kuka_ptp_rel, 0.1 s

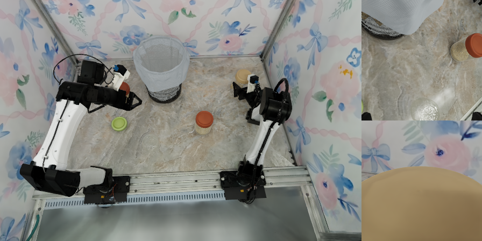R joints -20 128 47 79 -36 0, 493 -376 75, 96 28 -5, 28 -96 -2, 83. L joints -13 72 83 -67 27 4, 270 162 275, 35 -56 -75, -51 -79 34, 93. Camera -181 -6 938, 47 -3 -88, -5 -100 1

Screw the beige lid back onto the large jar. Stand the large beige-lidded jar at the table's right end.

R: PTP_REL {A1 -0.03, A2 0.55, A3 0.01, A4 0.54, A5 0.08, A6 -0.07}
R: GRIP(70.5)
L: GRIP(93.6)
